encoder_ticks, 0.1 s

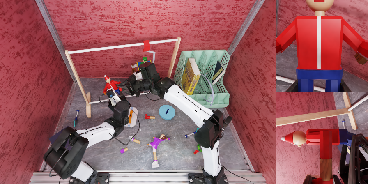R joints 42 119 121 -32 -30 79, 377 147 317, 23 87 -44, -19 -41 -89, 25. L joints -34 86 40 38 -50 -27, 399 182 234, 96 26 -8, 27 -90 35, 50. Camera -119 73 890, 63 -1 -77, 0 -100 2
2525,3398,3420,1685,1704,2944,25,1657,3028,2508,2479,1474,1745,50

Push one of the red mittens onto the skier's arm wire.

2526,3390,3413,1686,1709,2947,0,1657,3026,2508,2485,1477,1745,8
